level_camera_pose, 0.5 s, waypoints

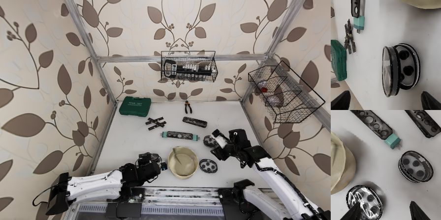R 258 738 353, -36 80 48, 81 1 59, 61. L -127 792 304, 10 71 70, 11 69 -71, 92. Camera 887, -3 75 66, 100 4 0
R565684338464580548581501559061 L468698326510571570511569429092

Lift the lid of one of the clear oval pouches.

R565685338464580548581501559060 L468696329509564576519574436093
